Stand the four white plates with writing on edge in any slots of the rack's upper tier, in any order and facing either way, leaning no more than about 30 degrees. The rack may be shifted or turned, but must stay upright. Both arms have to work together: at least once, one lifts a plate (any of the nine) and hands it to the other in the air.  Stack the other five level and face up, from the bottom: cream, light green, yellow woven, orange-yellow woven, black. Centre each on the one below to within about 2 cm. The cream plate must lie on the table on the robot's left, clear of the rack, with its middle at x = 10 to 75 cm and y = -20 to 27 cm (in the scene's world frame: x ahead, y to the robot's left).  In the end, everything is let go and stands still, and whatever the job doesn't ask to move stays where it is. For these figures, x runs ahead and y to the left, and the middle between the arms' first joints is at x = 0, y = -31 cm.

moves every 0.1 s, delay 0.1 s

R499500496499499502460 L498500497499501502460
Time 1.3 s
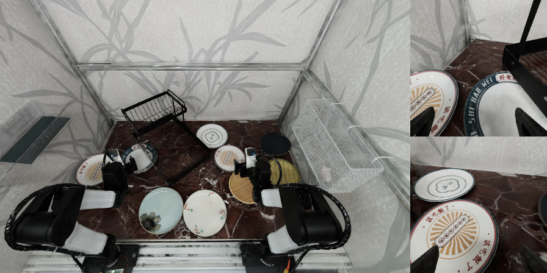C551 R550681361486538591599498516095 L392677357461530587592507539095

R498500493497498503460 L496499495497502504460
R495501483493496508461 L492499488494506508461
R491500475490494512481 L487495484492509513480
R490501467487493516490 L485495481490511517490
R489506463484492519500 L487498482488514519500
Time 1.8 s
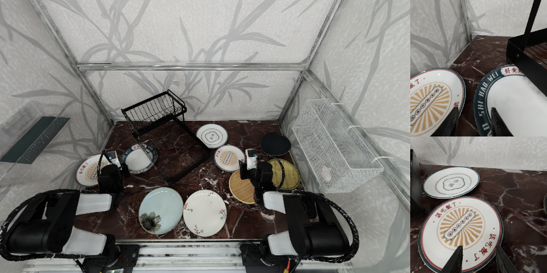C551 R548679357480541589598504520038 L388677353462533587592515535037

R486510460482491520500 L489504483487516521500
R484512458480490521500 L490507483486516522500
R481510457480489522500 L492507485486517522500
R480508456479489522500 L493505486487518522500
R478506455479490522500 L492502487488518523500
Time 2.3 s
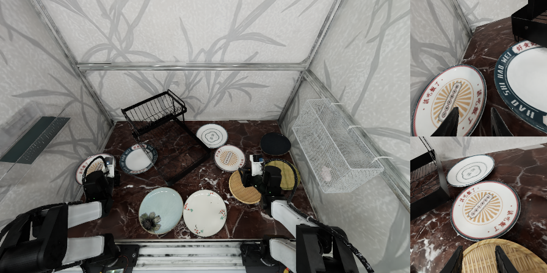C551 R545678344463548579592529525038 L381679345466538586590541518037

R477505454478490522500 L492503486488518523500
R476503454477490521500 L494503487488518523500
R475503454476490521500 L494502486488518523500
R474501454476491520500 L495502486488518523500
R475496456476491519500 L495502485488518523500
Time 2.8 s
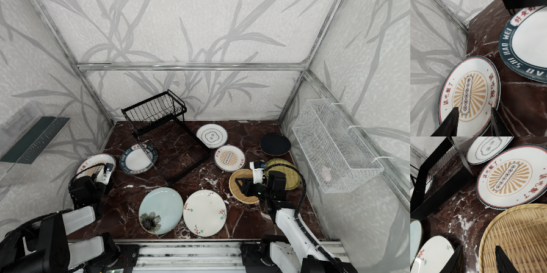C551 R538678329444554563580554525038 L374681339469543585577564496037

R476494457476491518500 L495502484488518523500
R476493457475491517500 L495503483488518522500
R478496456475491515500 L495503483488519522500
R480498455474492513500 L496504483488519522500
R484504455474492510500 L496506484488519522500
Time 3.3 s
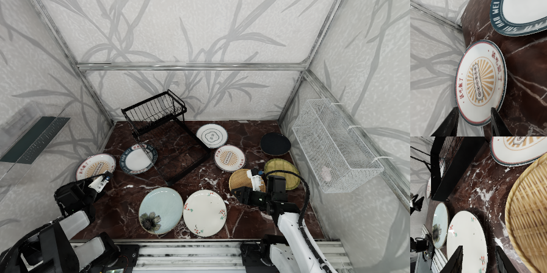C551 R531678315430558543568573513038 L368681331471547583555579474037

R487507456475492508500 L497505486489519522500
R491504466481493506500 L500503491492515517500
R494505472485494505500 L501502494494514514500
R497505477488495503500 L500502496496512512500
R498505480491495503500 L498502495496510510500
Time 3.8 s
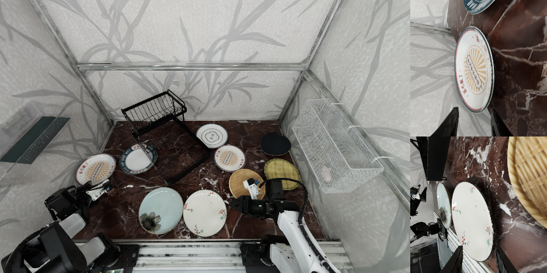C551 R529683302425562523563577497038 L366684326473552581533584457037

R499504482492496503500 L499503497497509508500
R500504484493496503500 L501503498497508507500
R499501487495497503500 L501502499499506505500
R498501488495497503500 L501500500499505504500
R498501488496497502500 L501501500500504503500
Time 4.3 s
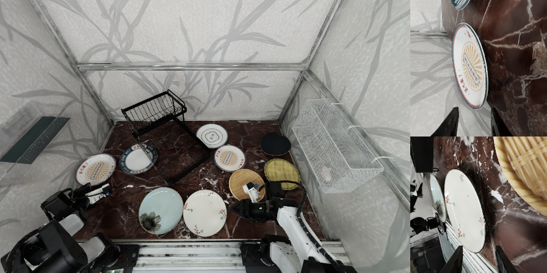C551 R530686298425564515564576492038 L364685324473553581522585452037

R499503488495498502500 L501501500500504503500
R500504487495498502500 L500502499500504503500
R500505487495499502500 L500501499500504503500
R500503488495499502500 L501500500500503502500
R499501490496499502500 L502499501501503501500
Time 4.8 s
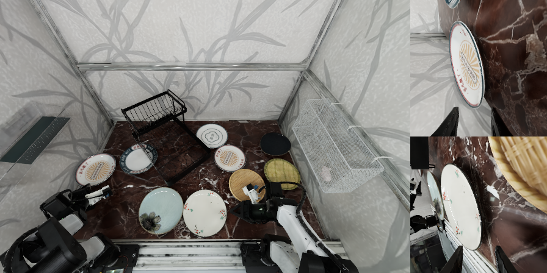C551 R530687296425565512564576491038 L363686323474554580518584449037

R499500492496499502500 L502498501
R498499492497499502500 L502498502
R498499492497499502500 L502498502
R498498492497499502500 L502499501
R498498493497499502500
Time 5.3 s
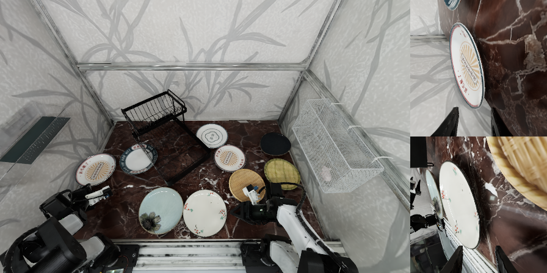C551 R530688295425565511564576491038 L364686324475553581516585449037

R498498495
R498498498
R499498500
hold
hold
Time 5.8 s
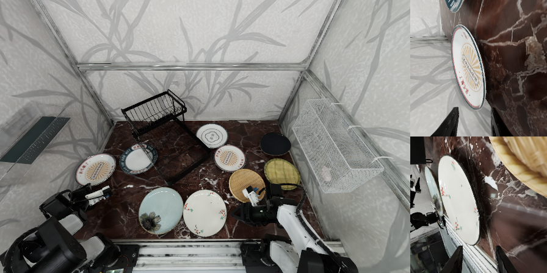C551 R530688294424564509563576489038 L364686324475552582516585450037

hold
hold
hold
L498503501
L497506503
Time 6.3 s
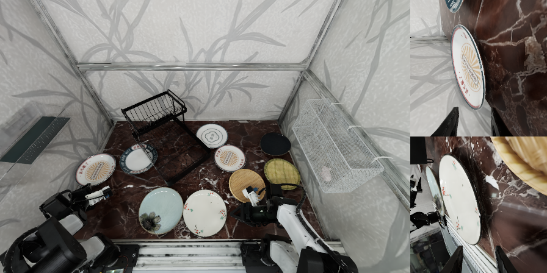C551 R530688294423564509563577489038 L364686324475552581516585450037

L493513507
L490517510
L487515517
L483508524503500504500
L481498532504499505500
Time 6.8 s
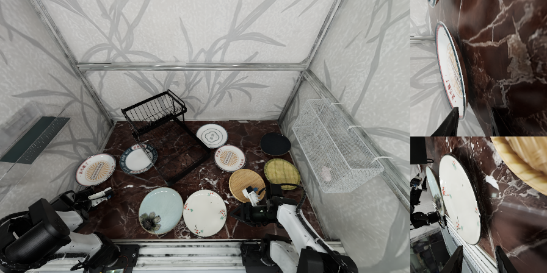C551 R530687294423564509563577489038 L362694326478555580518583448036

L482498535502498503500
L487499525500497501500
L490499514499496500500
L492499505499495500500
L494499504500496499500
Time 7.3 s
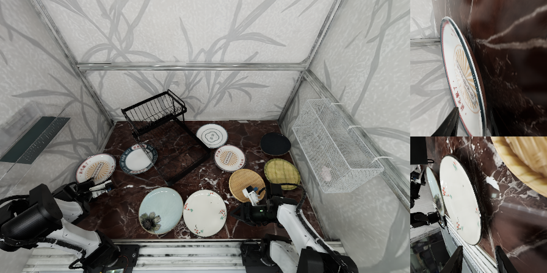C551 R530687294423564509563577489038 L358694335477552582514585450036

L495499504500497499463
L495499504500497499463
L495498504500497500485
L494494505501498501495
L494488506503499502495
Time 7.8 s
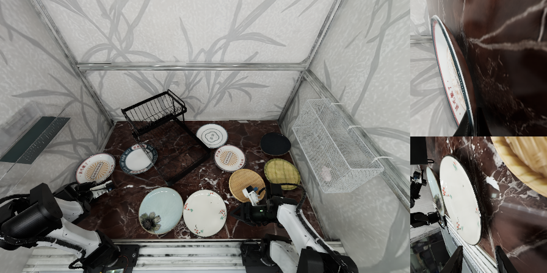C551 R530687294423564509563577489038 L358696335476555580517583448005

L496486505503500502495
L498474505503500502495
L498461505503500503495
L503447508505499501495
L507442511506497499495
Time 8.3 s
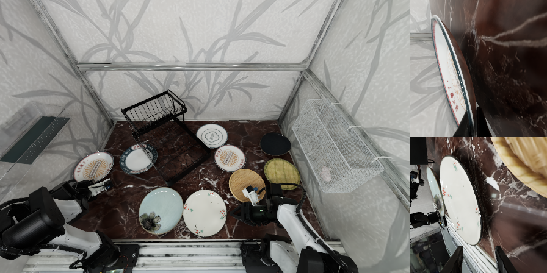C551 R530687294423564509563577489038 L358691335474555580518584448005

L519441515507494493495
L527441517508490487495
L531441520509488484495
L529441520510485483495
L527442521510483482495
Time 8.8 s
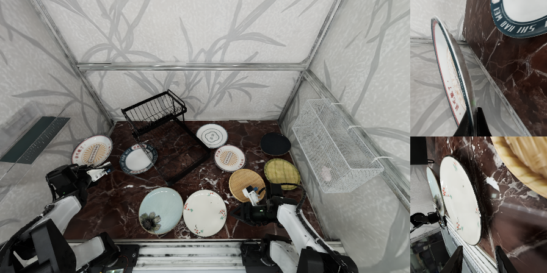C551 R530687294423564509563577489038 L368667344475549584528586458005

L527442521511482482495
L527441522512482483495
L526438522513482484495
L525436523514482484495
L525436524515482484495
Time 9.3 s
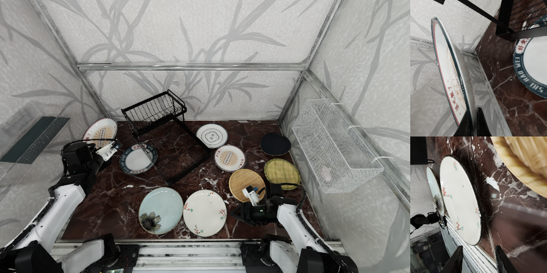C551 R530687294423564509563577489038 L385647355475546585550581471005

L526440526514483483495
L526443525513484483495
L527443525513485483495
L527442525514486483495
L529442525514487482495
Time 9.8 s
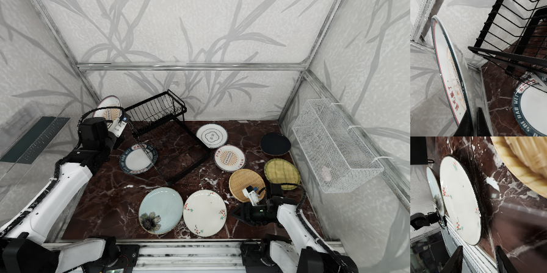C551 R530687294423564509563577489038 L401627368474540588569571488005

L530443525514488482495
L532444525514489481495
L533446524514490480495
L534451523514491480495
L533456522513491480495
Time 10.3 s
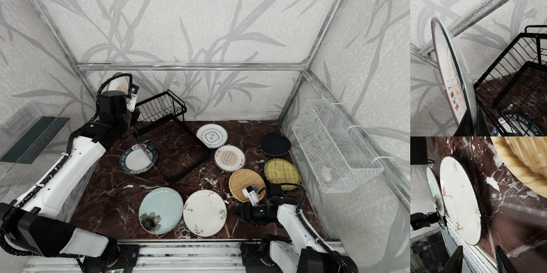C551 R530687294423564509563577489038 L420607381476533591585553503005

L531466520512492481495
L528472518511493482495
L526477516510494483495
L527481517510494483495
L529484517511495483495
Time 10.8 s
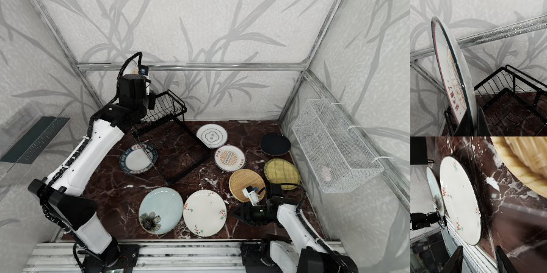C551 R530687294423564509563577489038 L436598391481528594595530511005

L529487516510495484495
L526492515510496485495
L521493513510496486495
L515493510509496488495
L512488509510496489495
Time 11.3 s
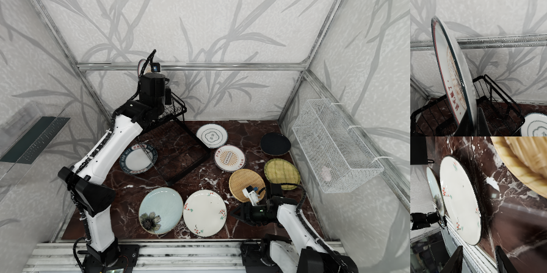C551 R530687294423564509563577489038 L450600398485526595599512512005

L509484508511496491495
L507482506510496492495
L503481504509496494495
L501482504509496495495
L501484503508497496495
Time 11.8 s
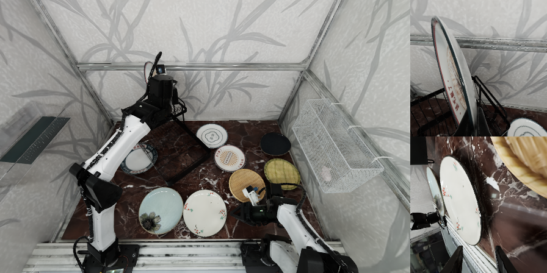C551 R530687294423564509563577489038 L456602400486525596599502514005

L502486504508497496495
L504489505507497496495
L504490505507497497495
L501488503507497498495
L498484501507497498495
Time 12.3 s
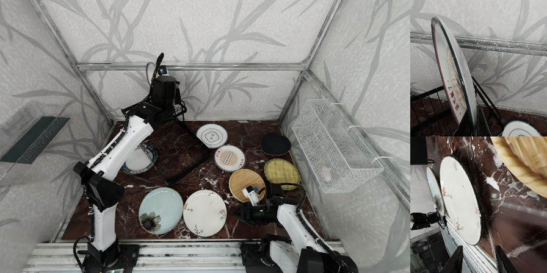C551 R530687294423564509563577489038 L458603401487523596599498514005

L495482501507497498495
L494484500506497499495
L495484500506497500495
L495486500505497500495
L496489499503498500495
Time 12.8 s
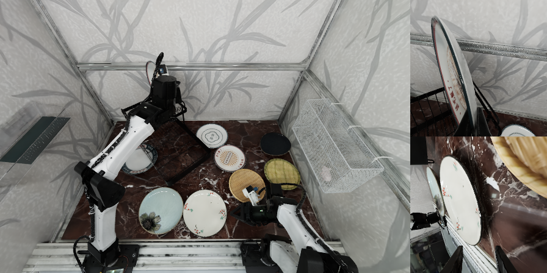C551 R530687294423564509563577489038 L458601402486520597599495515005

L497492499
L499494499
L500496499
hold
L500503500
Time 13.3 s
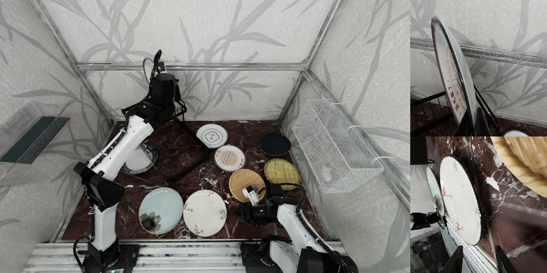C551 R530687294423564509563577489038 L457598402484517597598495517005

L500503500
L500503500
L501503500
L501503500
L500503500
L500503500
L501502500
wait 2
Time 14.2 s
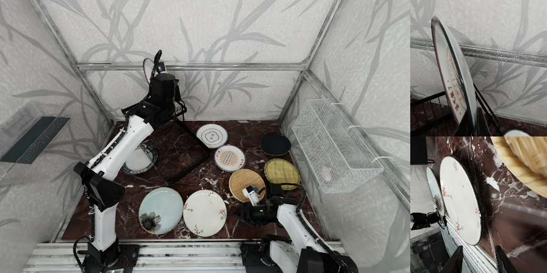C551 R530687294423564509563577489038 L457598402484518597598495517005

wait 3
L501504501
L502507501501501500495
L503517501501502500495
L504525500501503499495
L502526497502503498495
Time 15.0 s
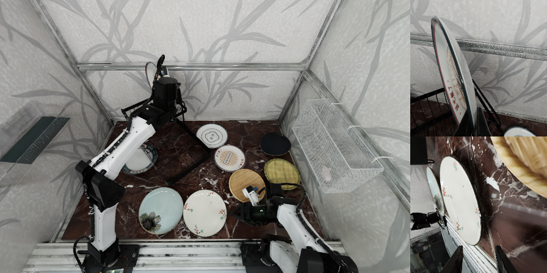C551 R530687294423564509563577489038 L458606403485521597599498516005

L498517494506502496495
L496498492509501494495
L496493492510501493495
L497500494508501494495
L497503494507501495495
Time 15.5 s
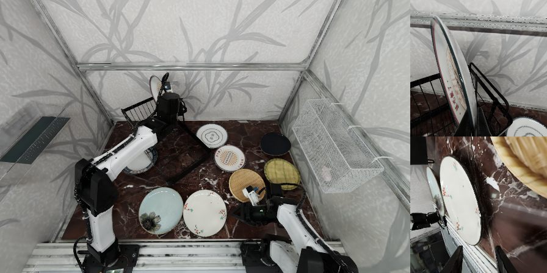C551 R530687294423564509563577489038 L458619402486522597599499515005

L497503495505501496495
L499501495503501497495
L499499495502501498495
L500498495501501498519
L500498495501501498519
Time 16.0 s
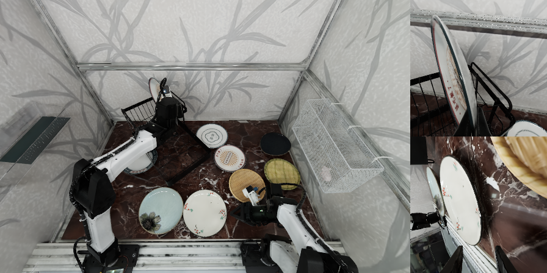C551 R530687294423564509563577489038 L457621402486518597599496515007

L501498489501501498514
L501499483
L503498471
L504496461
L502496458
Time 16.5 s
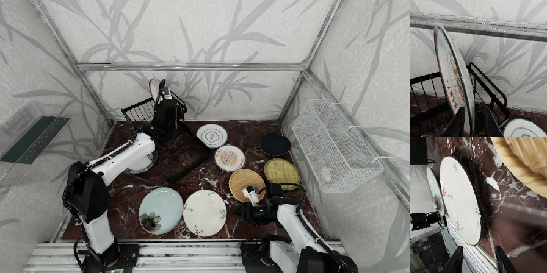C551 R530687294423564509563577489038 L459619397488516598599495513023

L498496459
L491502463497498502500
L487511465495499506500
L482522466493501512500
L480529466491504517500
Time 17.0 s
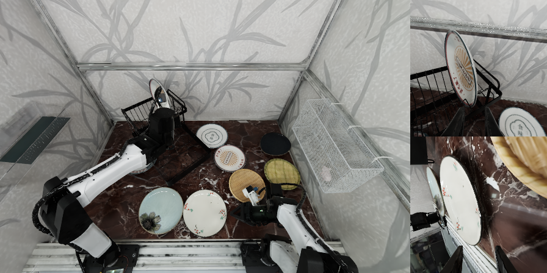C551 R530687294423564509563577489038 L458616382491515598599496510023

L480532471490505519500
L484529476491506519500
L486528480491507519500
L486531481491508519500
L484533480490508519500
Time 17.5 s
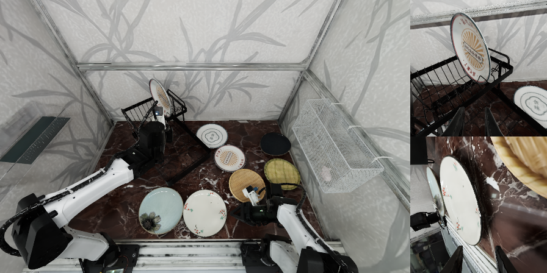C551 R530687294423564509563577489038 L452623370494521597599515503023

L482534480490508520500
L481536479490509521521
L481540479490510523521
L480543479490511524512
L480543481490511524500
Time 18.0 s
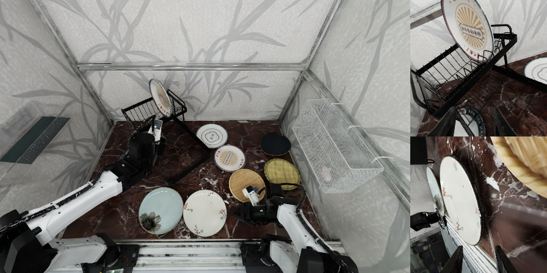C551 R530687294423564509563577489038 L445634363497529596592537491043

L481541482491512523500
L481540483491512523500
L481540483491512523500
L481541483491513523500
L480541484491513523500
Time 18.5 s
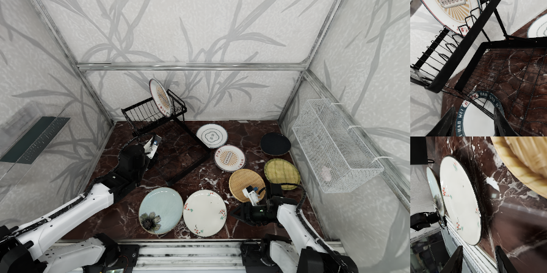C551 R530687294423564509563577489038 L436647356500537593577559476044

L480541484492513523500
L480540485492514522500
L480540484492514522500
L479539484492515521500
L480539484492516521500
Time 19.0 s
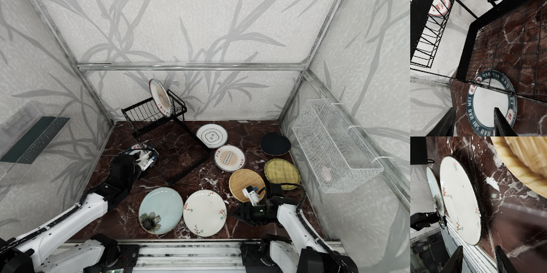C551 R530687294423564509563577489038 L426660350501545589555574462044

L480539484492516521500
L480538484492517521500
L480538483492517521500
L480535483492517519500
L489527486494514514500
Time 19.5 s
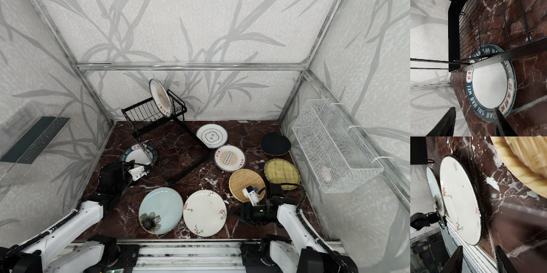C551 R530687294423564509563577489038 L414672346501553585528581449044

L492524487494513512500
L493522487495512510500
L492523486494511509500
L492522486494509508500
L496520488494509506500
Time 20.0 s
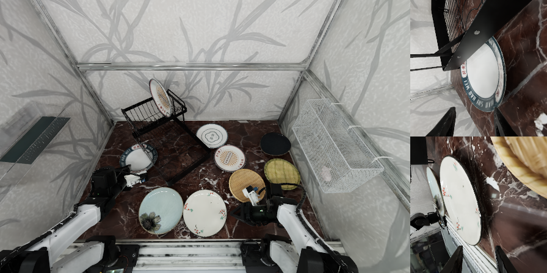C551 R530687294423564509563577489038 L408677343502556583509582444044

L499517489495507504500
L500517489495506502500
L500519489495505502500
L497519488494505502500
L497520488494505502500
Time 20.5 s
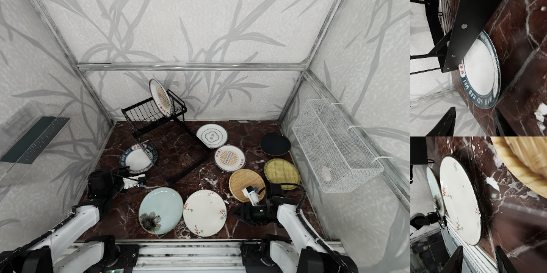C551 R530687294423564509563577489038 L406679342503557582500582443044

L497520488494504502500
L501520488494504501500
L503519489494503499500
L503517490494502498500
L503516491494501498500
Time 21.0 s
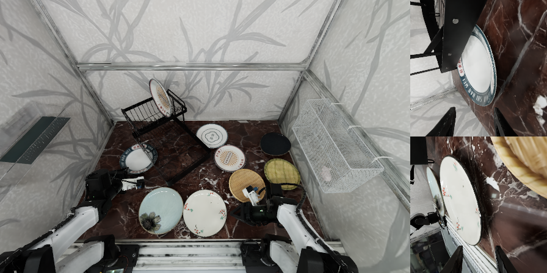C551 R530687294423564509563577489038 L405680341503557582495582443044

L502517491494501498500
L502517490494501498500
L502515491494501498500
L502511494495500498500
L502507496497500499500
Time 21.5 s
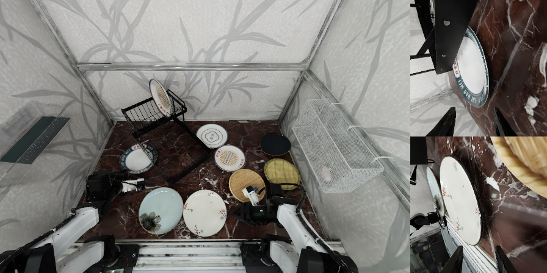C551 R530687294423564509563577489037 L405682339505559580495580441044

L501505497
L501502498
hold
hold
hold
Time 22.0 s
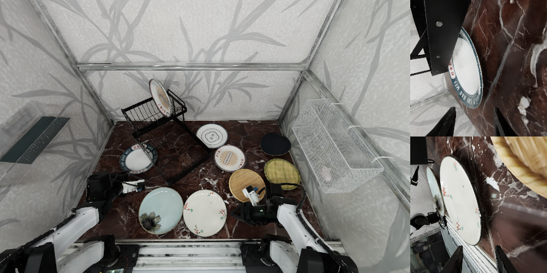C551 R530687294423564509563577489037 L405684338505562579495579439044

hold
hold
hold
hold
hold
hold
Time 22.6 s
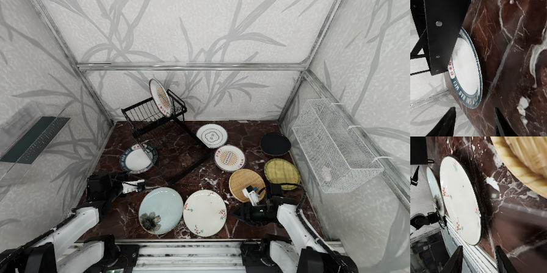C551 R530687294423564509563577489037 L405684338505562579496579439044

L498502503
L498506505
L497515510
L497523514
L497520523
L497512531504501501500
L498498540507501501500
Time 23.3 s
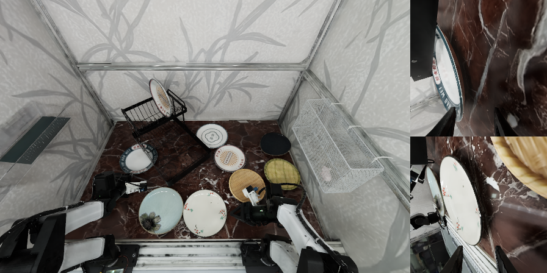C551 R530687294423564509563577489037 L405694341506566575497575434044

L500495541505500501500
L500496529504500501500
L500496518
L500496509
L500496508
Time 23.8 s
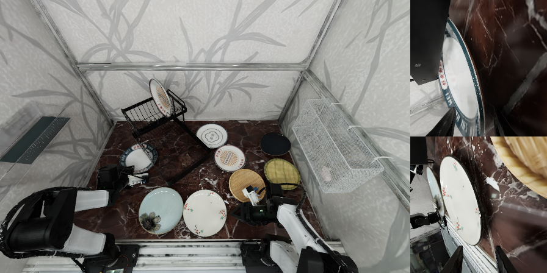C551 R530687294423564509563577489037 L404694351505563578496578437044

L500497508502500501460
L500497508502500501460
L500498507502500500477
L500493508504500500494
L500494508503500499494
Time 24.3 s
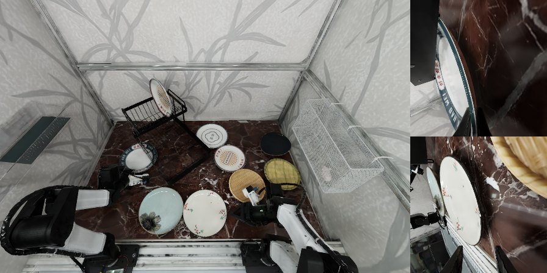C551 R530687294423564509563577489037 L404695351504564577495577436006

L500494507503500499494
L500495507503500499494
L499495506503500499494
L491495493503500499494
L482495481503500499494
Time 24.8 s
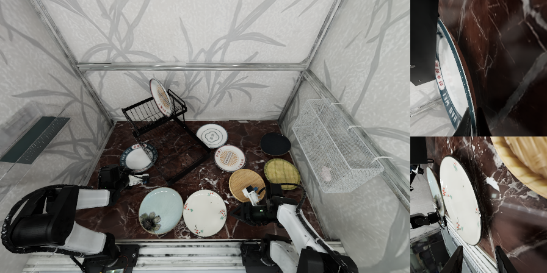C551 R530687294423564509563577489037 L404695351504563577495577437006

L476495469
L479496471
L481497470
L483497468501502498495
L480497462501503498495
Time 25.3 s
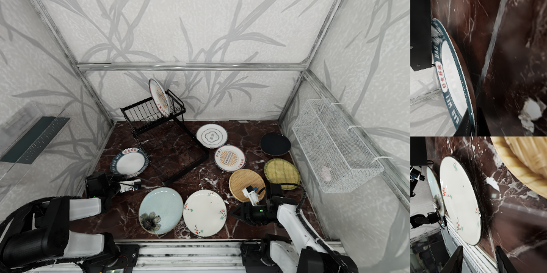C551 R530687294423564509563577489037 L395695342503562578496578438005

L488497472501503499495
L500497485501506500495
L511495496502509500495
L509484495503508499495
L505473494504506500495
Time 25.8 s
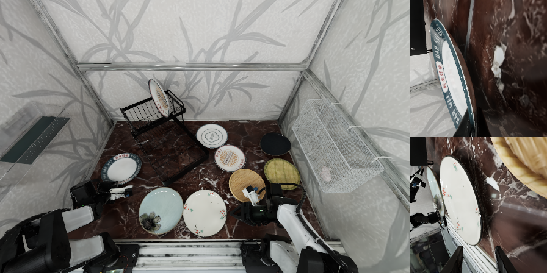C551 R530687294423564509563577489037 L389694333501563578499578437005

L502458495505504498495
L499449498506503497495
L498443501506500491495
L500443500504498486495
L504441502503495480495
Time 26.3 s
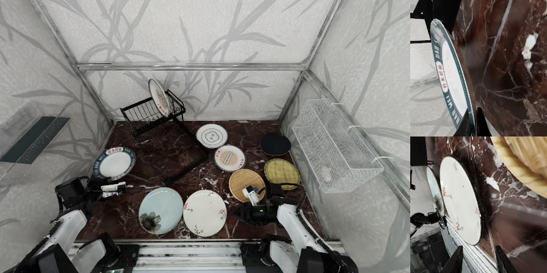C551 R530687294423564509563577489037 L386677333501558581502581442005

L506438504503492476495
L510435507504490474495
L513434509505488473495
L517435512506487473495
L521435515506486474495
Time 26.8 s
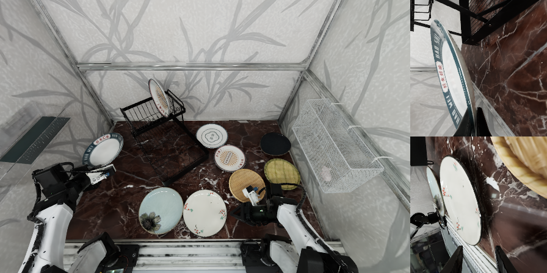C551 R530687294423564509563577489037 L386654336504554584531579447005

L522434519507483475495
L521433522508481475495
L522435526508480476495
L522438529508478476495
L524440532510477478495
